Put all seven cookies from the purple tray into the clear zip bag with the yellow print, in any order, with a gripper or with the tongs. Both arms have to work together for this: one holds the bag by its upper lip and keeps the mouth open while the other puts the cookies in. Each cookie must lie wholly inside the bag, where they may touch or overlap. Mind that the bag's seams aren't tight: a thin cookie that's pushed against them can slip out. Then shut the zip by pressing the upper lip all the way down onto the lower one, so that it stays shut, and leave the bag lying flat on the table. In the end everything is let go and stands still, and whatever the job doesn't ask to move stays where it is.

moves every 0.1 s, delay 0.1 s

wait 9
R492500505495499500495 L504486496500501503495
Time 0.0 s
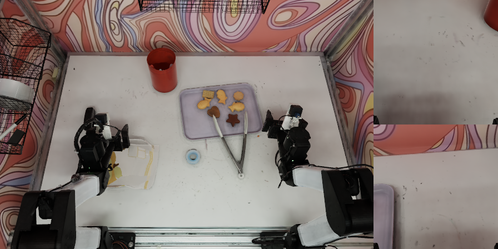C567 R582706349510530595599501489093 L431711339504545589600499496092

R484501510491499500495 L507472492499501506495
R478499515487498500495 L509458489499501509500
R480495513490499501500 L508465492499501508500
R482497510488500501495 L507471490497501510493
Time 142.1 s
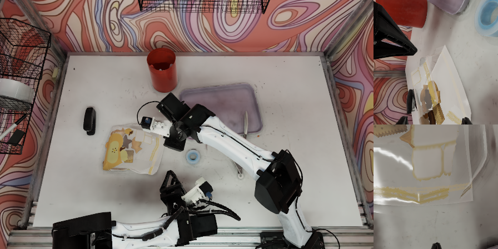C567 R481706322463592508522500598000 L485703292483536592527591469044

R501499497 L492493479492501506500
R500499498 L491494483493501507500
L490496486494500508500
R499498500 L489496488494500507500
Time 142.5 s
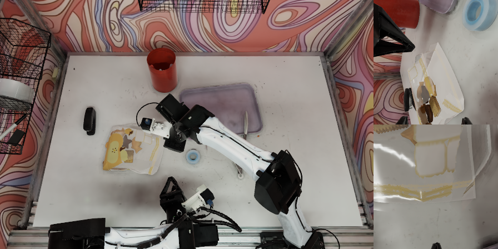C567 R481706321464593508522501598000 L486701287486542590526589463044

R499498501 L490495488495501507500
R499498501 L491495488495501506500
L492495489495501506500
L492496492496500506500
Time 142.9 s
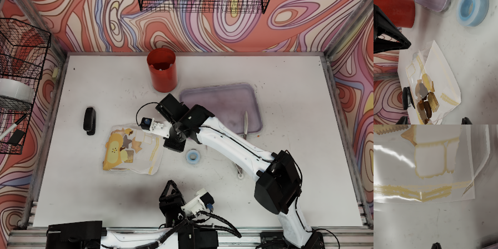C567 R481706321464593508522500598000 L486701284487545588525588459044

L491497495497500507500
L490497496498500507500
L490498496498500507500
L491497497499500507500
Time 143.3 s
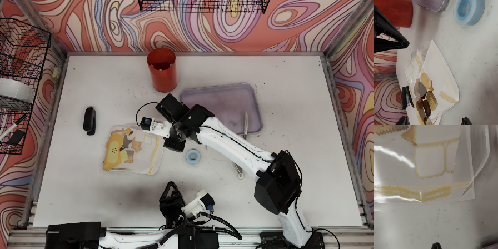C567 R481706321464593508522500598000 L486700283487546588525587458044

L491497497499500506500
L492498498499500506500
L493499498499500505500
L495499499499500503500
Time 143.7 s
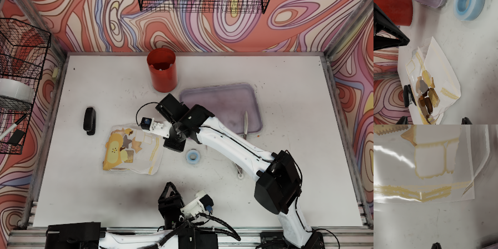C567 R481706321464593508522500598000 L485700282485547587522588457044

L497499499
hold
hold
hold
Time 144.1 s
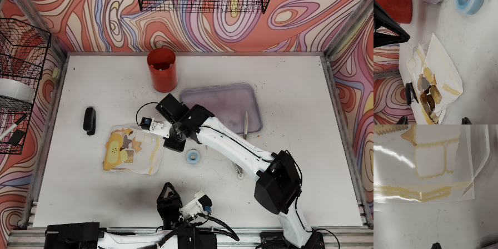C567 R481706321464593508522500598000 L483700282484547587520588456044

hold
R486504498 L492500506499497495492
R471507496 L483499512498494490492
R462511494 L476499516497492488500
R472524492 L468501520496490486492
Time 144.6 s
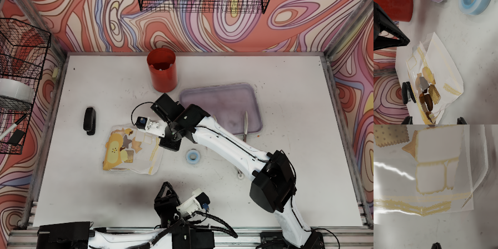C567 R475705322462592509521499598000 L481698284485549586528585456037

R486534493498502498500 L467504522495490484492
R498527499498503498500 L477506516496493489500
R502527502499503499500 L480505516495494487492
R504529504500503499500 L480507518494493486492
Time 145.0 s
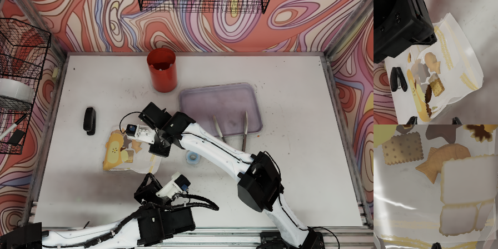C567 R469711319463593507519500598000 L469696290482554582546578459029

R505533503 L469507523494490482488
R505533504 L468504524494490480492
R504523505 L484505516496496486500
R504524505 L487506517495498487494
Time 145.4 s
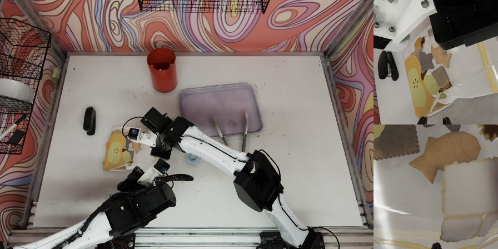C567 R470720318464593507520501598000 L457696296481562576568564464014

R504526504 L485508520495498486494
R504525503 L484508519496497488500
R506522502 L485505520497498486500
R509521500498502497500 L486505522497500485500
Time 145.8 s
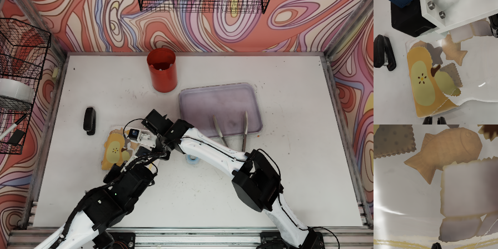C567 R468722319461591509520499598000 L449697301483568572579553469006

R511521498497502496500 L483506523497498486500
R512522497497502495500 L483506524498499485494
R512522496497502495500 L484507526499501484494
R512521496497502495500 L480506529500499484500
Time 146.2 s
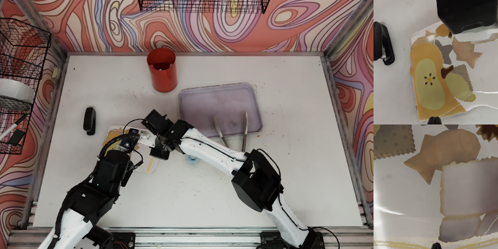C567 R467722320459591510520498598000 L439698306486573566588540475000

R513521495496502494500 L480505531501500484500
R513521495496502494500 L481504534501501484500
R514521495496501494500 L478499537503500484500
R514521495496501494500 L489492533506502488500
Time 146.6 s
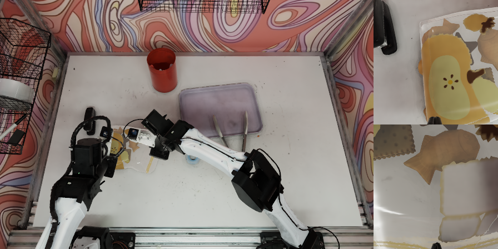C567 R467722320458590510520498598000 L429703311490580560595526482000

R514521495496501494500 L488489534508503489500
R513521495496501494500 L483492535507501488500
R513521495496501494500 L470496538505497486500
R514521495496501494500 L479495532506499490500
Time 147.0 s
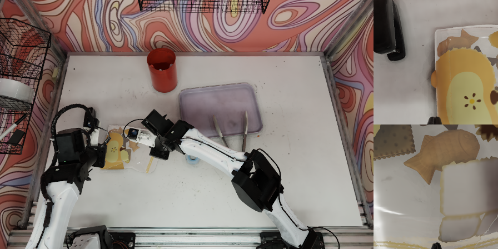C567 R467722320458590510520498598000 L421704318497582557599511489000

R514521495496501494500 L486504528507502492500
R513521495496501494500 L489515525507503494500
R513521495496501494500 L487519524506502495500
R514521495496501494500 L490525519506502497500
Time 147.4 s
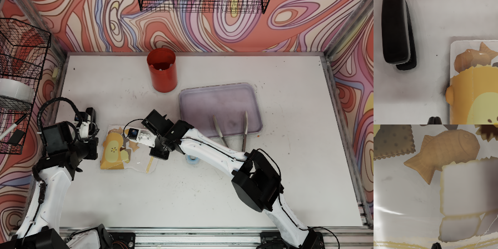C567 R467722320458590510520498598000 L415708323503583556600501493000

R514521495496501494500 L496524515507503499500
R513521495496501494500 L499521511507504501500
R514521495496501494500 L498520510506503501500
R514521495496501494500 L498516511507503502500
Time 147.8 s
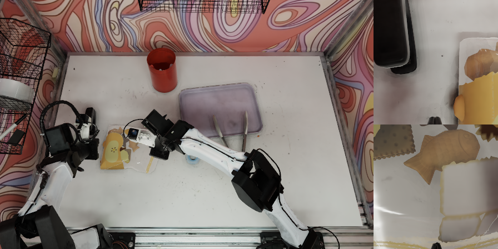C567 R467722320458590510520498598000 L414716325505583555600498494000

R513521495496501494500 L498516511507503501500
R513521495496501494500 L499515509506503501500
R514521495496501494500 L499510508506503501500
R513521495496501494500 L499508508506503501500
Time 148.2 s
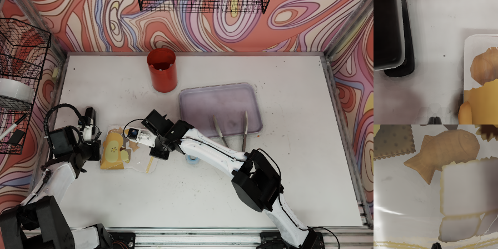C567 R467722320458590510520498598000 L414721325504582557600499494000

R514521495496501494500 L499509507505503501500
R513521495496501494500 L500511506504503501500
R513521495496502494500 L500512505504503501500
R514521495496501494500 L500511505504503501500
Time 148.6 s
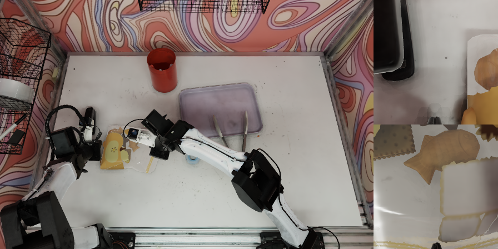C567 R467722320458590510520498598000 L413723326504582558600499494000

R513521495496501494500 L500508505504503501500
R514521495496502494500 L500505505504503501500
R514521495496501494500 L500503504504503501500
R514521495496501494500 L500504503503502501500
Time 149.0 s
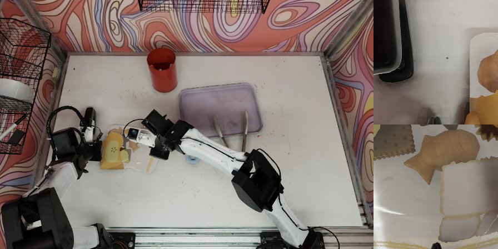C567 R467722320458590510520498598000 L413725327504581558600499494000

R514521494496501493500 L500504503503502500500
R514521494496501493500 L500503503503502500500
R514521495496501493500 L500503501
R514521495496501494500 L501503499
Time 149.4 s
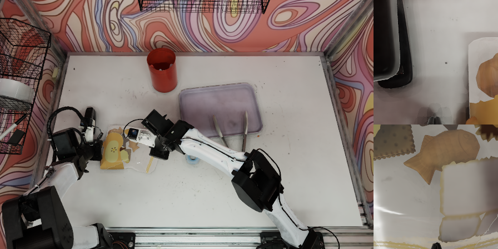C567 R467722320458590510520498598000 L414725328505579561600500492000

R513521495496501494500 L500503498
R514521495496501493500 L500503497
R514521494496501493500 L500503497
R514521494496501493500 L500503497
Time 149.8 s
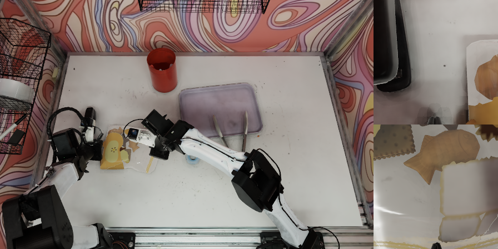C567 R467722320458590510520498598000 L414725328505579562600500491000

R514521495496501494500 L500503497
R514521495496501494500 L500503497
R514521494496501493500 L500503497
R514521494496501493500 L500503497
R514521495496501493500 L500503497
R514521495496501493500 L500503497
R514521495496501494500 L500503497
R513521495496501494500 L500503497
R514521495496501494500 L500503497
R514521494496501493500 L500503497
R514521495496501493500 L500503497
R514521494496501493500 L500503497
R514521495496502494500 L500503497
R513521495496501494500 L505503497
R514521494496501493500 L510503496
R514521495496501493500 L514502496
R514521495496501493500 L517502495
R514521495496501493500 L520502496
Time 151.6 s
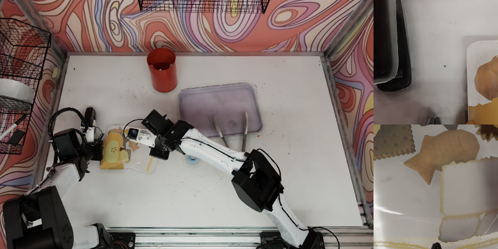C567 R467722320458590510520498598000 L414725328503578562600502493000

R513521495496501494500 L520502495
R513521495496501494500 L519502495498501498500
R514521495496501494500 L518502494498501498500
R514521494496501493500 L518502494498501498500
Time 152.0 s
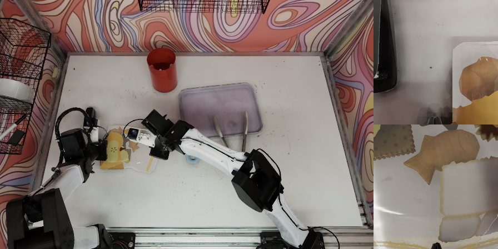C567 R467722320458590510520498598000 L417725328502578563600503493000

R514521495496501493500 L519502494498502498500
R514521494496501493500 L517502494498502497500
R514521495496501494500 L517502494498502496500
R514521495496501494500 L517502494497503495500
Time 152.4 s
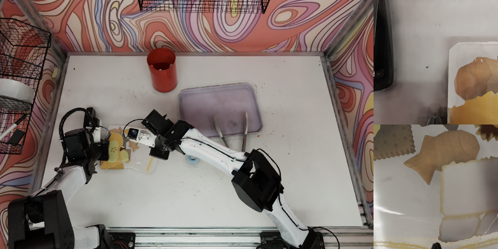C567 R467722320458590510520498598000 L418725328499578563600505495000

R514521494496501493500 L517502494497504495500
R514521494496501493500 L517502494497504495500
R514521495496501493500 L517502494498504495500
R514521495496501493500 L517502494497504495500
R514521495496501494500 L517502494497504495500
R513521495496501494500 L517502494497504495500
R514521495496501493500 L506501495497504495500
R514521494496501493500 L495500496497504495500
R514521495496501493500 L490500490498504495500
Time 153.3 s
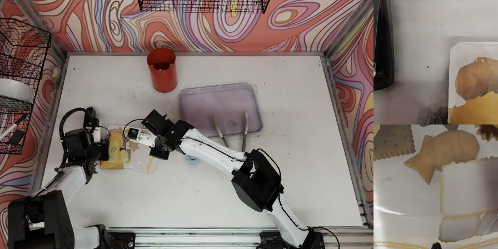C567 R467722320458590510520498598000 L418725328500578563600504495000

R514521495496501494500 L487500485498504497500
R513521495496501494500 L491500473498503499500
R514521495496501493500 L496501462498503501500
R514521494496501493500 L501501457498503501500
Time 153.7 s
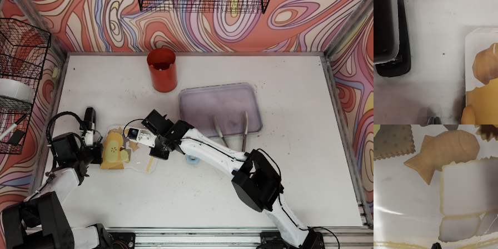C567 R467722320458590510520498598000 L414725324504578563600499494000

R514521495496501493500 L503502462498503501500
R514521495496501494500 L504501472498504500500
R514521495496501494500 L510502482498504500500
R514521495496501493500 L515502487498503499500
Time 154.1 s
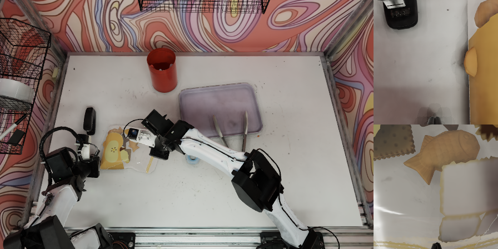C567 R467722320458590510520498598000 L412725313503578563600501494000

R514521495496501493500 L518502490498503499500
R514521494496501493500 L519502492498502499500
R513521495496501494500 L518502494
R513521495496501494500 L514501495
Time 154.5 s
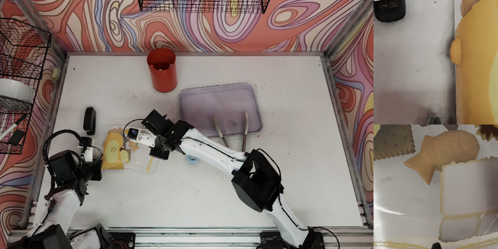C567 R467722320458590510520498598000 L415725311503578563600502492000

R514521495496501493500 L513501495
R514521495496501493500 L513501495
R514521495496501493500 L516501495
R513521495496501494500 L516501495498501498500
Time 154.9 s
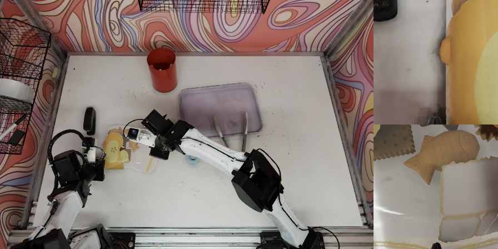C567 R467722320458590510520498598000 L417725311502578562600503493000

R513521495496501494500 L515501495498502497500
R513521494496501494500 L515501496499503496500
R513521494496501493500 L515501496499504495500
R513521494496501493500 L515501496499504495500
